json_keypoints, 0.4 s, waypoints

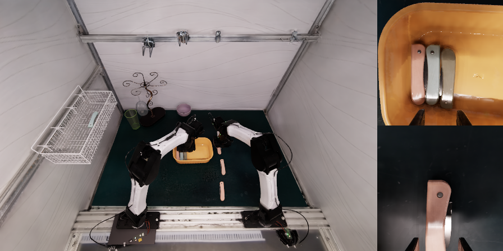R 404 -143 31, 13 -2 -99, 0 -100 2, 38. L 347 85 93, 23 11 -97, 10 -99 -9, 32. Camera -124 68 879, 64 -1 -77, -1 -100 0
{"right": {"points": [388.5, -140.9, 150.4, 404.5, -114.2, 31.0, 404.4, -171.7, 31.9]}, "left": {"points": [319.3, 72.1, 209.2, 349.6, 59.4, 90.9, 344.3, 111.0, 95.5]}}

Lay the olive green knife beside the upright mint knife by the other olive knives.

{"right": {"points": [388.2, -141.7, 169.1, 407.9, -113.3, 50.7, 407.8, -170.2, 50.7]}, "left": {"points": [319.3, 72.1, 209.2, 349.6, 59.7, 90.9, 344.3, 110.8, 95.4]}}
